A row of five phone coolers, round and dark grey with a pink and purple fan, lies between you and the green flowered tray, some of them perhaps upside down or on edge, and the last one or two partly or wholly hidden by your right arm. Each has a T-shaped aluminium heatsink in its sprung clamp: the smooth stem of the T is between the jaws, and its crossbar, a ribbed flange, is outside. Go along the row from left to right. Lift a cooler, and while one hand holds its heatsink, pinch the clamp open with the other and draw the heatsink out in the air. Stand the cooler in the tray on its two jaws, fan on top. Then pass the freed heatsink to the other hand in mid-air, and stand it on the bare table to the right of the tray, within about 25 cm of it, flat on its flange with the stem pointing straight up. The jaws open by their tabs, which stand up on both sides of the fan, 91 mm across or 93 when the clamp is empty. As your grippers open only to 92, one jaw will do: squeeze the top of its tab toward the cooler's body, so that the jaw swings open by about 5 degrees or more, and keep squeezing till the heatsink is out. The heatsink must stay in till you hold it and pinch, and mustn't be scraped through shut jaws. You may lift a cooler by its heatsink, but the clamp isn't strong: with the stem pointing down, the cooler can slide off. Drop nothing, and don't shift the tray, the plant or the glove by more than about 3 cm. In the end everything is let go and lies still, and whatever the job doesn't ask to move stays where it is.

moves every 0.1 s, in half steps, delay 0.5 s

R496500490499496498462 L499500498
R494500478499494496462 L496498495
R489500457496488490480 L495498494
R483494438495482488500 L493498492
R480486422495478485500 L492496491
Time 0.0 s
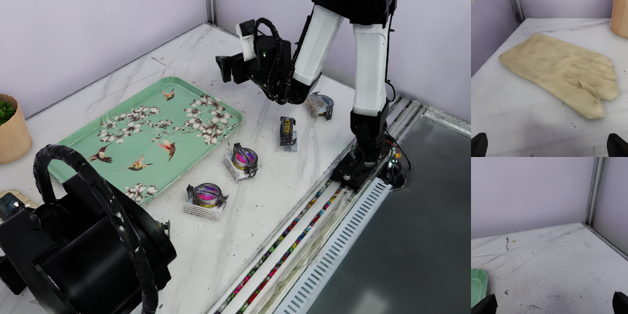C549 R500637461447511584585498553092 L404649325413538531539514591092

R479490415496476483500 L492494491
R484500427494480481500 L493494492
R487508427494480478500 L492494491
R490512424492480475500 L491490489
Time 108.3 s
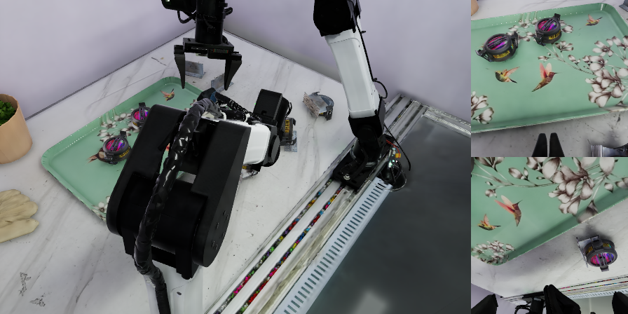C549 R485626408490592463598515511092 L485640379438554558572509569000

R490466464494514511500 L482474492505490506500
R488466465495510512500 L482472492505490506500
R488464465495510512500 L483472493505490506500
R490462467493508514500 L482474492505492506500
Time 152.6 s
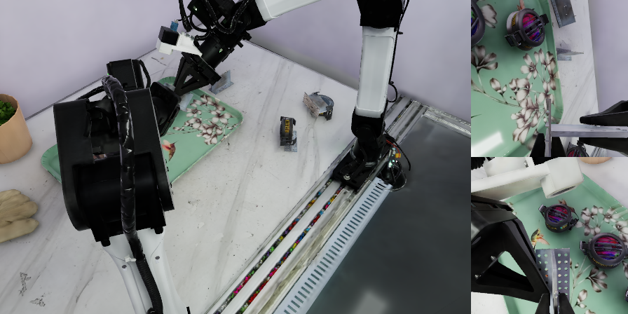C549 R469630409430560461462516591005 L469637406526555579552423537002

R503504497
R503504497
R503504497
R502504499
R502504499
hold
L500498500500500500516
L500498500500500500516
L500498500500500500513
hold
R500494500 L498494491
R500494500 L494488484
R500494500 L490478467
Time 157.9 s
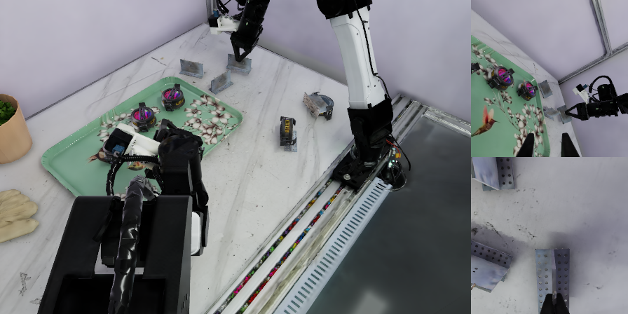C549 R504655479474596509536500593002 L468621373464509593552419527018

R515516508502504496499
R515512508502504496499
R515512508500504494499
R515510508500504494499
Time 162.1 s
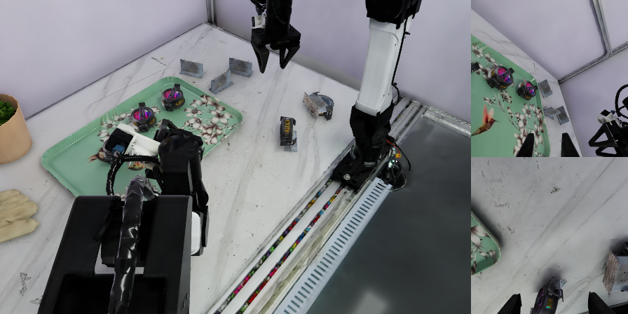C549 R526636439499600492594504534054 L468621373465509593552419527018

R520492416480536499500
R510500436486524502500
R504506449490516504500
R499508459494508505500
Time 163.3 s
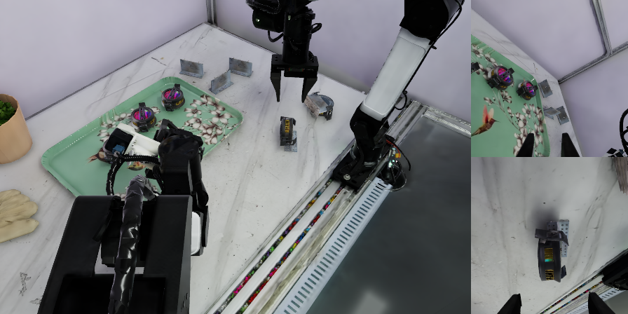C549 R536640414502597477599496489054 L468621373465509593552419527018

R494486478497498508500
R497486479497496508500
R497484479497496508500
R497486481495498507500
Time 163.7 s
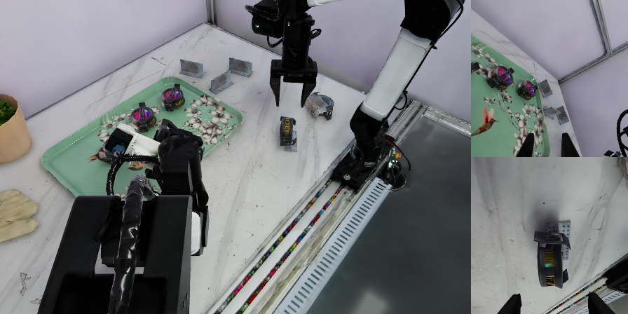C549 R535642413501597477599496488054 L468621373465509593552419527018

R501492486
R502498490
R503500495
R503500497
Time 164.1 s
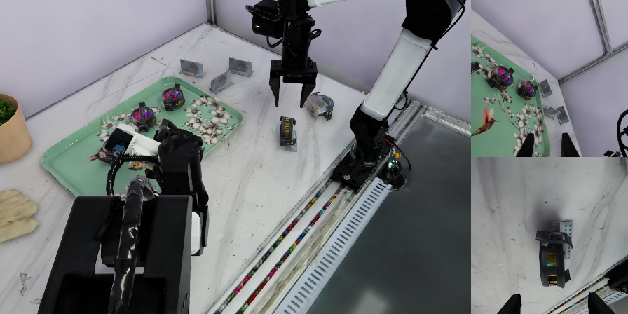C549 R535642413500597477599498488054 L468621373465509593552419527018

hold
hold
hold
hold
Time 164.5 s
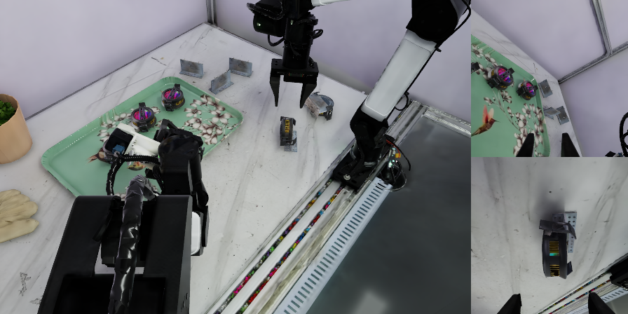C549 R534641411497597476599500489054 L468621373465509593552419527018

R502506499
R500510497
R499522493
R495528491
R491538489
R487542491505500506500
R484546490505500506500
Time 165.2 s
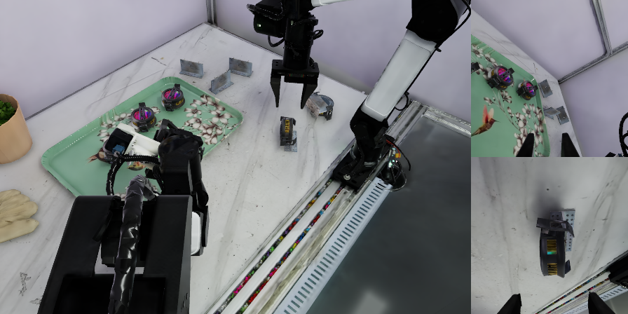C549 R535641410498597474599499489054 L468621373465509593552419527018

R482548494505502509500
R479544497505502509500
R479542500505504509500
R479532503504502507500
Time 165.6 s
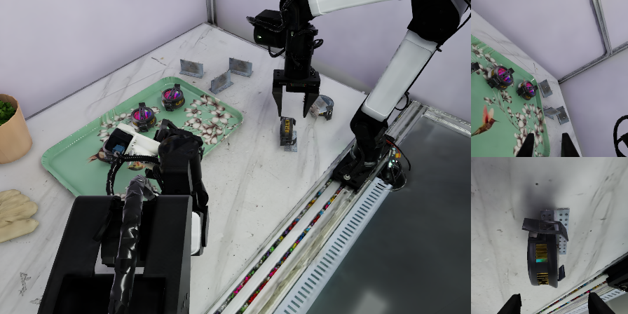C549 R537646407501596473599496490054 L468621373465509593552419527018

R480526504502502506500
R484518506
R487512506
R488508505
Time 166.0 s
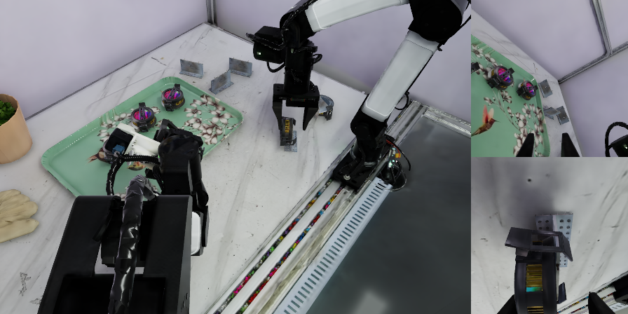C549 R537653404501596474600497491054 L468621373465509593552419527018

R491506505
R493506504501502502492
R493506504501502502492
R494506502500502500495
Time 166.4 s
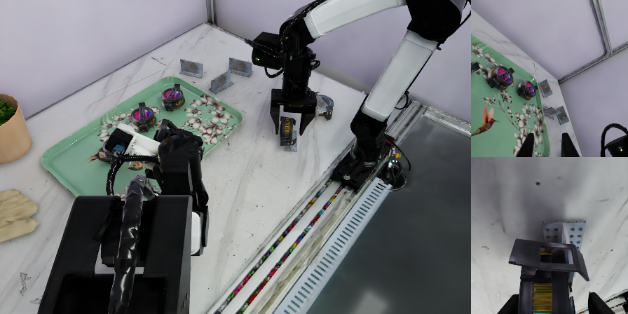C549 R536656404499597475600499491054 L468621373465509593552419527018

R496504501
hold
hold
R498498501501500502460
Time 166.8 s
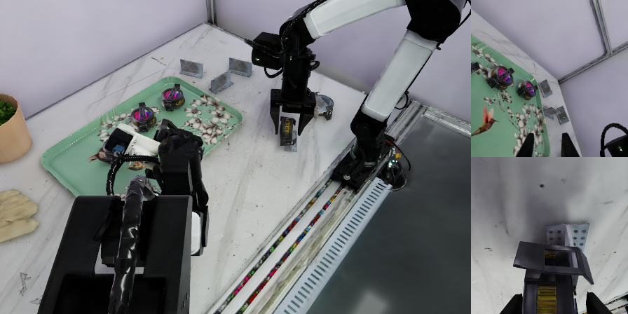C549 R535657404498597475600500490048 L468621373465509593552419527018

R500498500501500502460
R500498500501500502474
R500498500501500502473
R500498500501500502473
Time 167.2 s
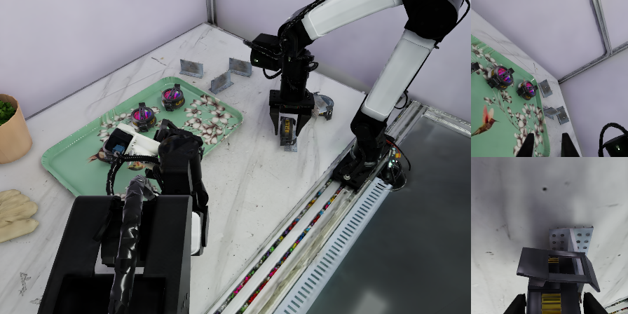C549 R534658405498597475599500490046 L468621373465509593552419527018

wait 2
R501488502
R501478502
R501458502
R501440502
R483420502497502503490
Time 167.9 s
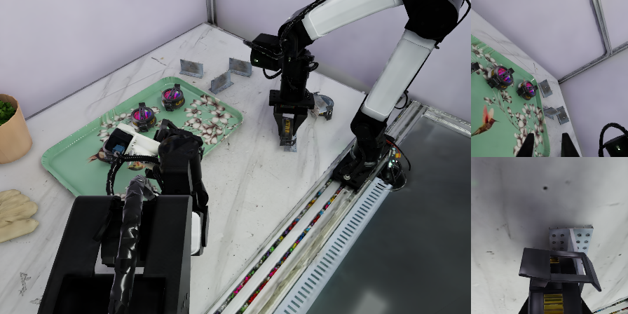C549 R534657405498597475599500490028 L468621373465509593552419527018

R469412501494504505490
R475432495493504504490
R462442490487508506490
R450450485482510507490
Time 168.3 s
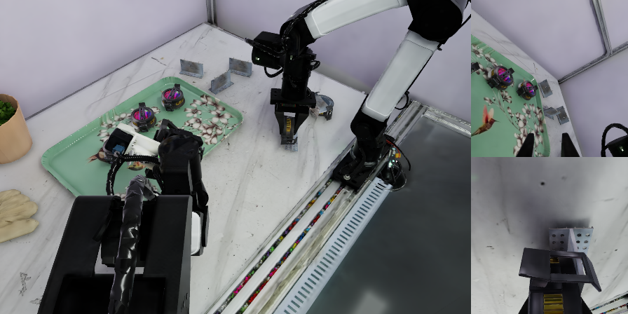C549 R535655404497597475599500490028 L468621373465509593552419527018

R433446487481512511490
R419448488480514517490
R416450488479514521490
R410452488479516521490
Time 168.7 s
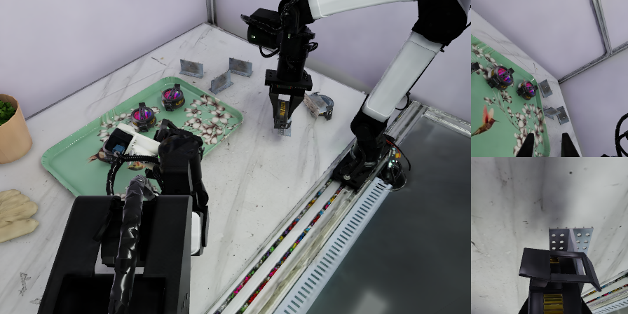C549 R530644406492597476599505488028 L468621373465509593552419527018

R406450489477516522490 L505500503500500500512
R397448491477516525490 L511502506500500500512
R396448492478516527490 L513502509500500500507
R394446494480516528490 L519504513
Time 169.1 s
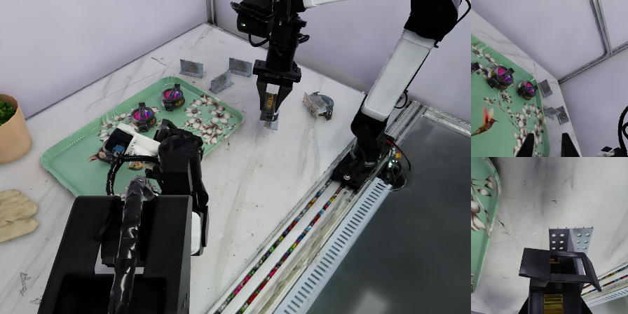C549 R521637404485594470598510483028 L468621373465509593552419527018

R393446492478516530490 L522502516
R393444495478516530490 L523500517
R391442496479514531490 L530496522506496498500
R397444497481512530490 L528492523507494499500
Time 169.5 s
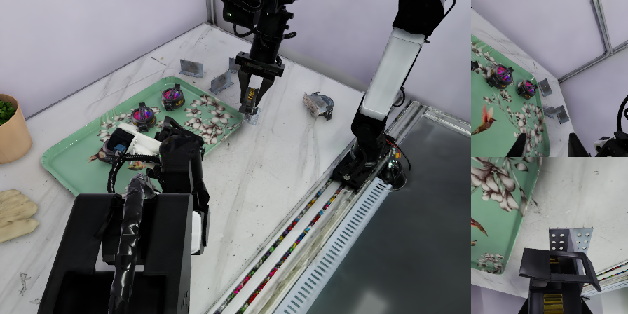C549 R510632403477590464596515475028 L469621373465509593552419527029

R405446497482512528490 L528492523507494499500
R421452497485508526490 L519492516507494499500
R431456499488508523490 L506492516507494499500
R436458500490506522490 L499492517507494499500
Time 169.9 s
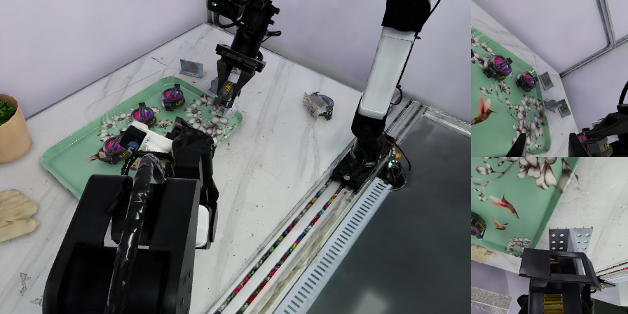C549 R496627402464583458591522465028 L474624376467512594553420529029

R440460501493504522490 L499492520507494499500
R444462503493502522490 L499492517506496498500
R447462503494502521490 L499492514504496499500
R450462503494500521490 L500492513
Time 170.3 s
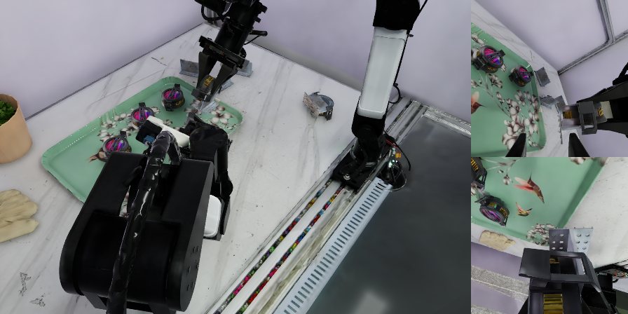C549 R486623401455577455587526457028 L479625380467511594553420528029

R452462502496500520490 L500496513
R452462502496500520490 L500500513
R456464501496500520490 L501500507
R462468501497498518490
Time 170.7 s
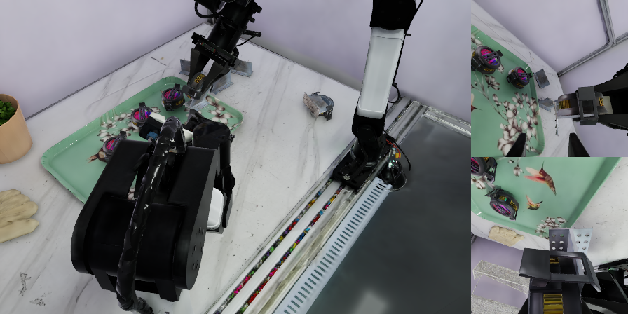C549 R482621401451574454584527453028 L479625383466511593552420528029

R467470502499498517490
R469472503499496517490
R471472504499496517490
R471472504499496517490
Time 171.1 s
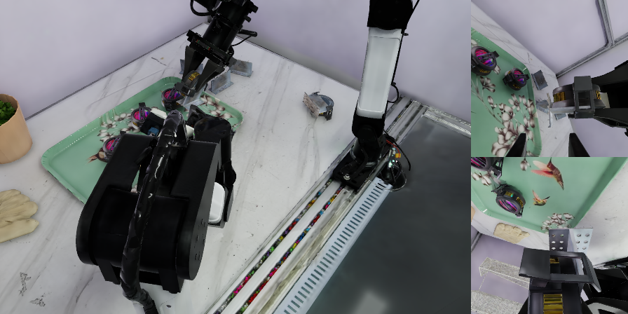C549 R479620401449573454583528452028 L479625386465510593552419528029

R474474504500496516490
R483482504502498511490
R491490502501498507490
hold
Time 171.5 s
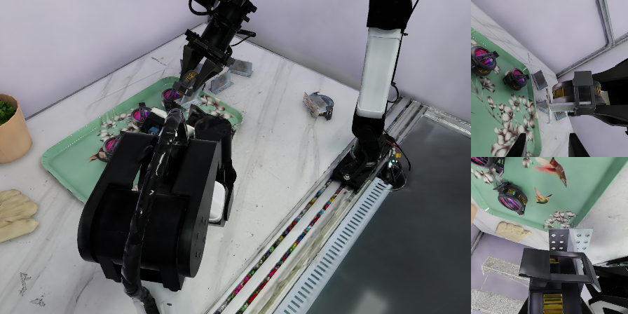C549 R478619400448571454582528451028 L479625386465510593552419528029

hold
hold
hold
hold
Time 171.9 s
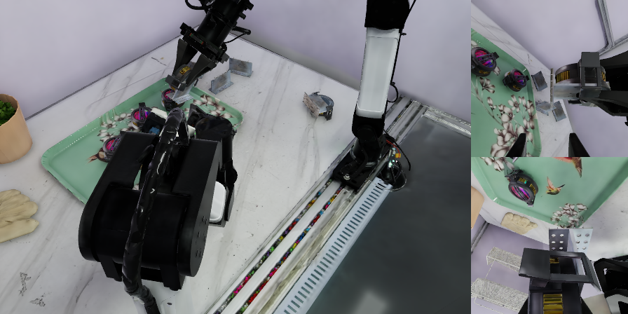C549 R474616401444568453581534452028 L479625386464509593552419528029

hold
L498500507
L496500511
L494500524501502502500
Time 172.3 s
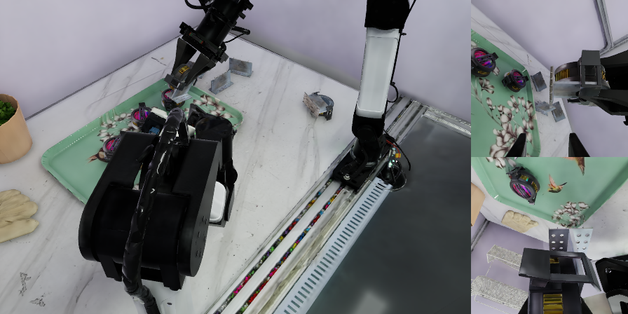C549 R474615400443567452581534452028 L479624386464509593552419528029

L489500533
L487500540
L484498540503502503500
L488494532
L491496526
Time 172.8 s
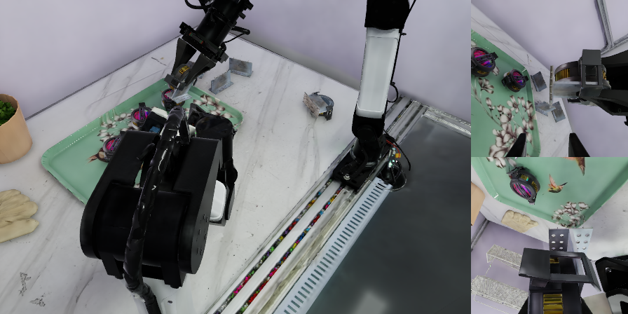C549 R474615400443567452581535452028 L479625387464509593552419528029

L490496522
L490496522
L489498520
L492498515
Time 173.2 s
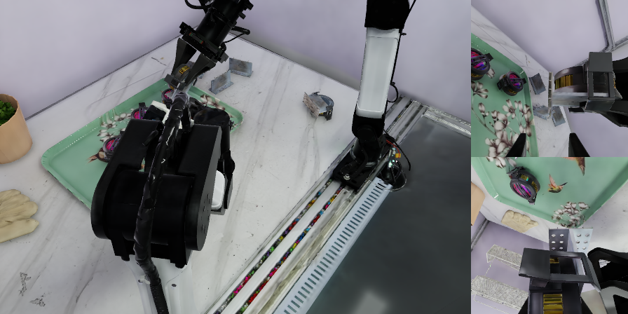C549 R474615400443567452581535452028 L478625393464509593551419527029

L492498515498504504500
L490498516498504504500
L491500513497502505500
L494504508497502505500
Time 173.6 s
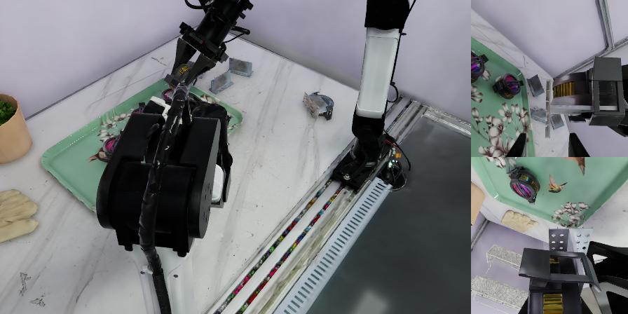C549 R474615400443567452581535452028 L477625396464508593551418526029

L495504504497502505500
L497504503495502504500
L495502504497502505491
L497502503497502505491
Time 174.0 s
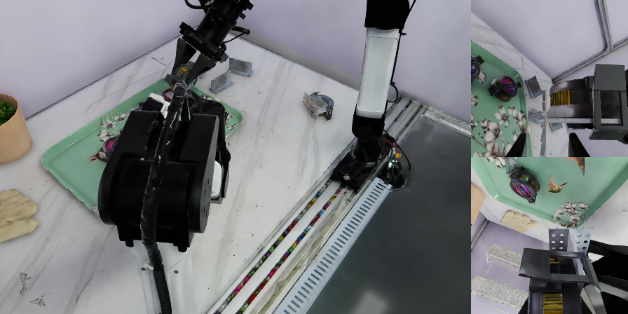C549 R474615400443567452581535452028 L476625398465507593551418525029

L497502503497502503495
L497502503
hold
hold
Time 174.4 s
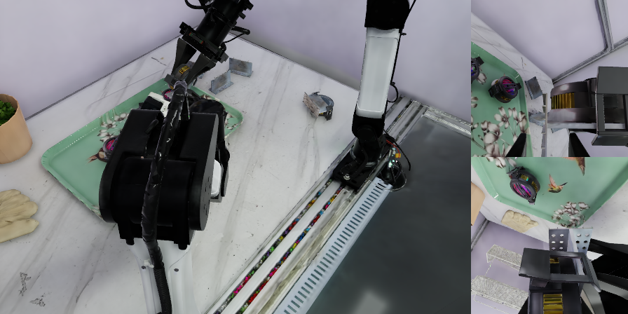C549 R474615400443567452581535452028 L476625399465507593551418526028

L500502500498500501479
L500502500498500501479
L500500500500500500493
hold
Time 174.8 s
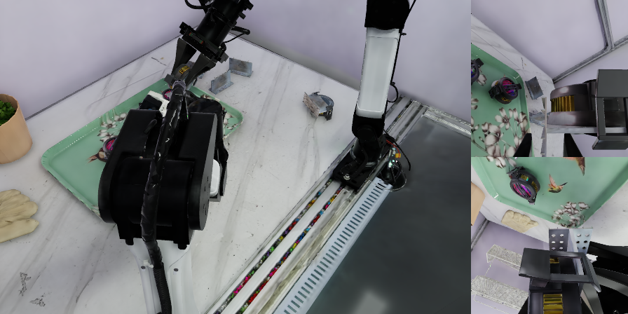C549 R474615400443567452581535452028 L475625399465507594553419526021

hold
hold
hold
hold
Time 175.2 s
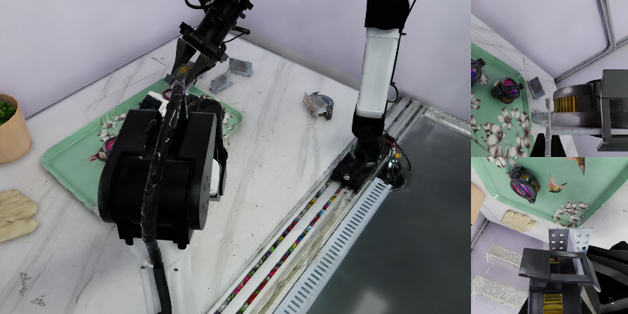C549 R474615400443567452581535452028 L475625399465508593553419527002

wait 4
R500502500500500500523
R500500500500500500523
R500500500500500500520
hold
R499500498 L499496498
R499498498 L499496498
R505492503 L499496498
R512486511 L499496498
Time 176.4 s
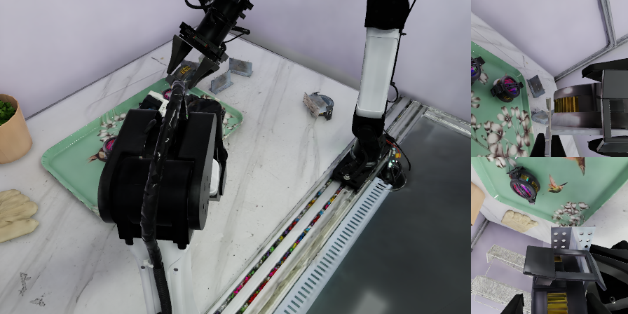C549 R474615400443567452581535452050 L476626399466509594553420527002

R523472517 L499496498
R532458525 L499496498
R541434536 L499496498
R551416538504496507500 L497496500
R544424523504494507500 L497496500
R533436511513484509500 L494498500500500503498
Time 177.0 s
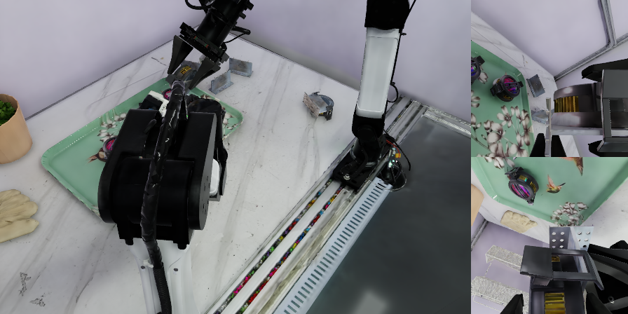C549 R475616400444568452581533452050 L476626399466509594553420526002

R521448503522476510500 L493500498500504506498
R504460499530470514540 L485500497496508511498
R490478498536470514540 L480502496496514514498
R478504496539468509524 L475506495493520519498
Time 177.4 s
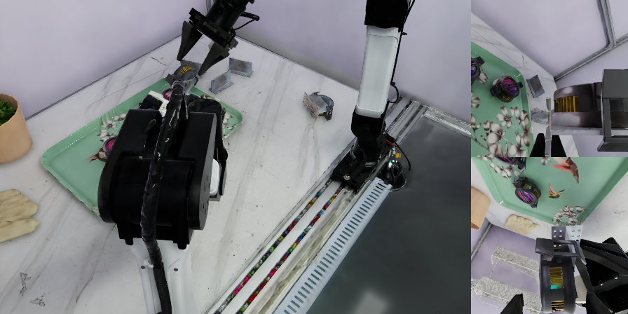C549 R480610408443569454580534451050 L476625399466508594553420526002

R469518495541468507500 L478504496491526523498
R462516493543468510500 L476498497491532529498
R464512495546470513500 L478494496489538533498
R459506498546470516500 L478490496489542536498
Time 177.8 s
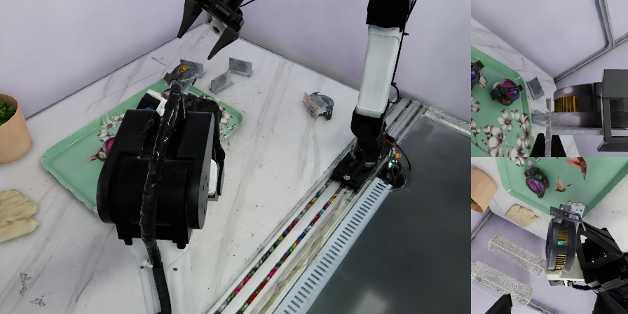C549 R482601409442569456582544463079 L474625399467507594556421526002

R454502502548470519500 L481490493489546539498
R449502505548470519500 L483488493489548539498
R449502505548470519500 L485484492489550539498
R447502503547470520500 L488482495489550539498
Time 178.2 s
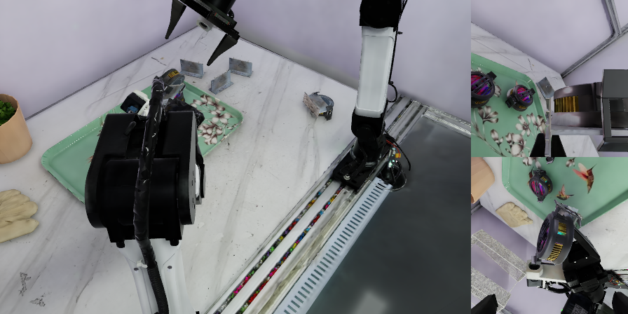C549 R478603407447574459584552484092 L467628398473510596565429526002

R447504503547472520500 L486472499490550540498
R447512503536478517500 L493468501493546535498
R449516502527486513500 L502468499495540528498
R451518505520492511500 L510472496497532521498
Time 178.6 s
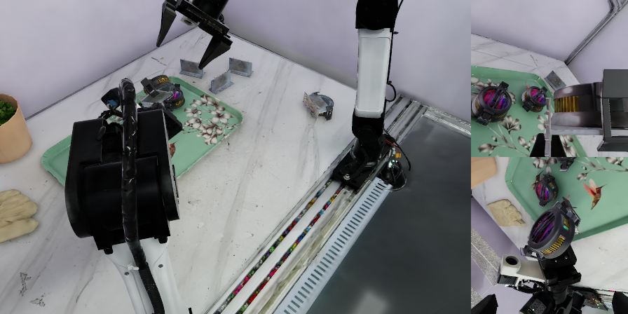C549 R474604405448578466581558508092 L458631397486514598580443520002

R457516505515496511500 L512474495497528515498
R463514503512496508500 L507470496500522513498
R469516503510498505500 L503466497502518509498
R476516502508498503500 L500466497502516511498
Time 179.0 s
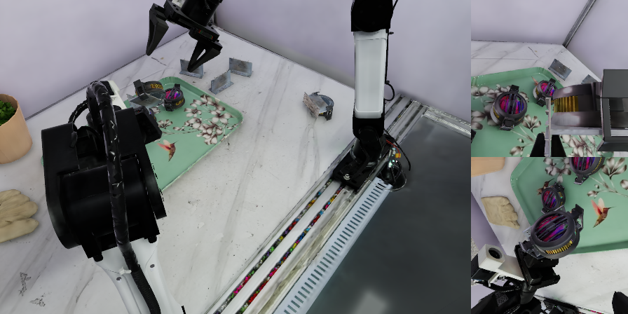C549 R469607403447580472575559529092 L452632397501520598590458508002

R480510504507498505500 L497468497500518513498
R483506504507498505500 L493470498500520513498
R485506505505498503500 L493470498499520511498
R487506503 L500472497501516507498
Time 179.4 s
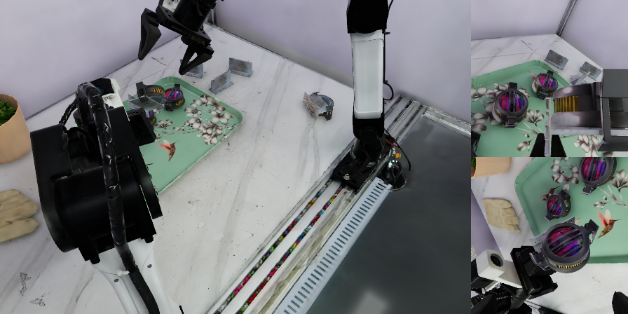C549 R465608403446580475573560534092 L452633396509524597594465500002

R487506503 L509480495500512503498
R489504502 L515482495500510500498
R491504502 L512480495500508500498
R494500500 L510480496502508499498
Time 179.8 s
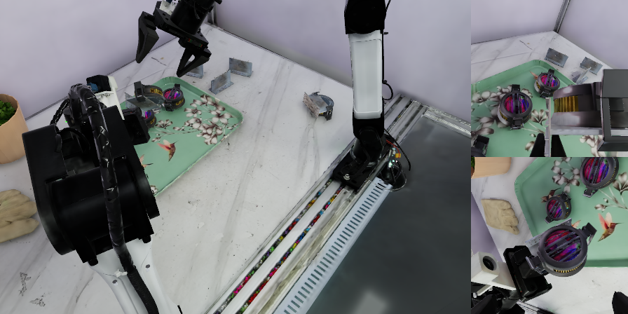C549 R464609403445580476572560535092 L449632396513525596595470495002

R496496501 L510478496502508499498
R497496500 L509476498502506499498
L504474499
R500496500 L500476500
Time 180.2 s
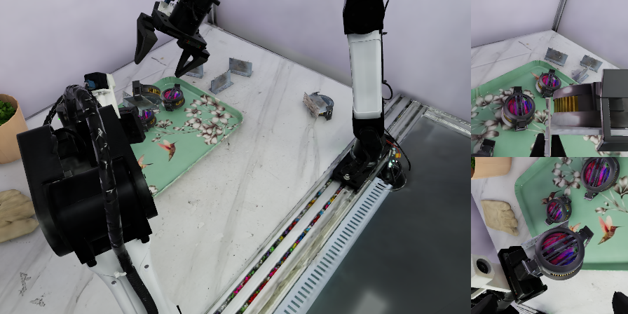C549 R463610403445580477572559536092 L449632396514526595596473493002

R500494500 L498486501
R500494500
R500494500 L497508500
R500494500 L498506501
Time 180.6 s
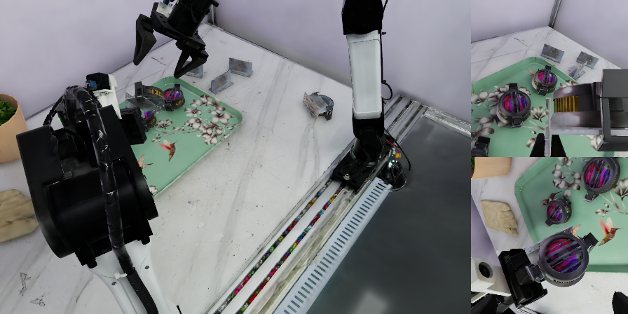C549 R462611403445580477572559537092 L450631396518527595596472490002

R500496500 L498506501
R500496500 L498506501
L498506501
L498504501
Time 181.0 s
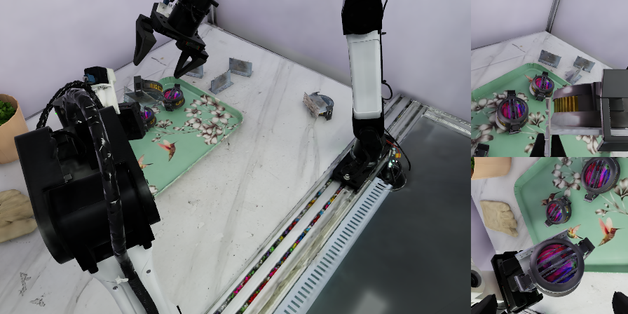C549 R462611403445580477572559537092 L450628396518526595596473489002

L498504501
L498504501
L498504501
L498504501
L500504500
L498504501
L498504501
L500504500
R497502497498502501500 L500504500
R493504495 L500504500
R488514492497502503500
R484526487496504501500
R481536487496504501500
R483544486494504500500
R484542490496504498500
R483540493496504498500
R485538495497504497500
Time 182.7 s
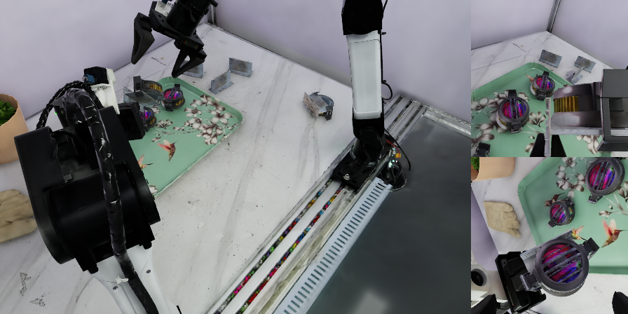C549 R461610403443579477570561537092 L450628396518526595596473489002

R488542495496504495500
R490544495496504493500
R492546497496504493500
R492544497498504494500
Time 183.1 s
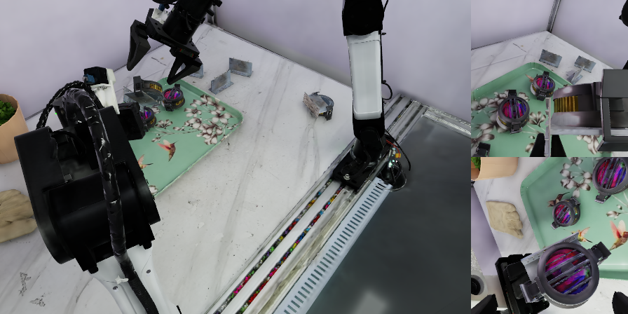C549 R458613401442578477569563536092 L450629396518526595596473490002

R495540497499504493500
R497536497499502493500
R500532500499502493500
R500530500499502493500
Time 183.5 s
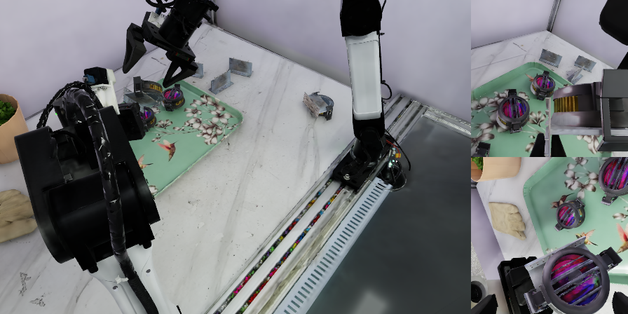C549 R456614400440577476568564535092 L450629396518526595596473490002

R501528502498502494494
R501528502498504494494
R501526502498502494495
R500518500
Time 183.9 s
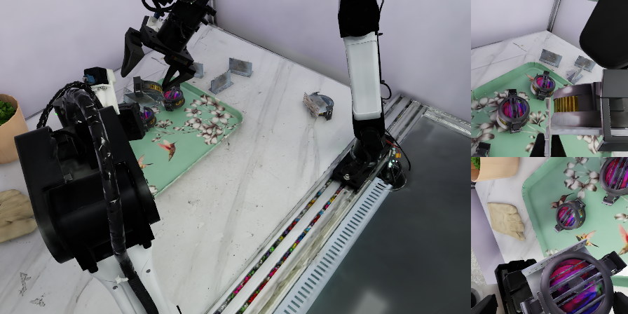C549 R455616399441577476569564535092 L450629396518526595596473490002

R500510500
hold
R502498499500500500460
R502498499500500500460
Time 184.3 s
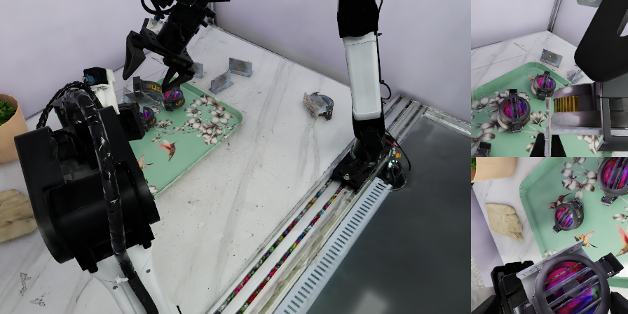C549 R455618399442578476570563534086 L450629396517526595596473490002

R502496499500500500460
R500494494498498501460
R500494494498498501460 L502504499
R500494494498498501460 L502504499
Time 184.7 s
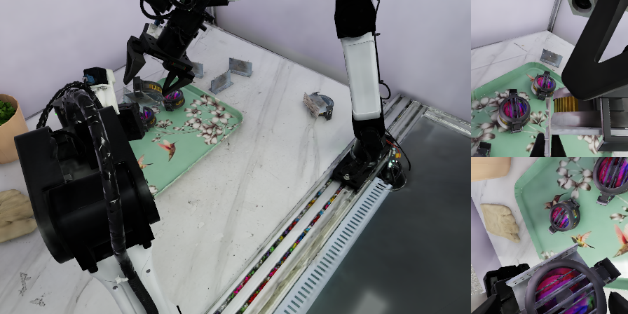C549 R455620400443579476571562534079 L450629396517526595596473490002

R500494494 L502504499
R500494494 L502504499
R500496494 L502504499
R502496496 L502504499
